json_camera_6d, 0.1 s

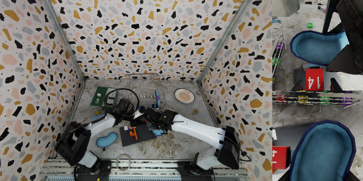R 120 215 769, -2 28 96, 100 -9 4, 68. L 53 194 777, 88 30 37, 6 70 -71, 38. Camera 870, 2 -64 -77
{"right": {"position": [0.120, 0.215, 0.769], "rotation": [-0.095, -0.957, 0.275, 0.995, -0.086, 0.044], "gripper": 0.068}, "left": {"position": [0.053, 0.194, 0.777], "rotation": [0.477, -0.643, -0.600, 0.060, 0.704, -0.707], "gripper": 0.038}}

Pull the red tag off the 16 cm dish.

{"right": {"position": [0.120, 0.215, 0.769], "rotation": [-0.095, -0.957, 0.276, 0.995, -0.086, 0.044], "gripper": 0.055}, "left": {"position": [0.052, 0.195, 0.783], "rotation": [0.484, -0.641, -0.596, 0.088, 0.713, -0.696], "gripper": 0.039}}
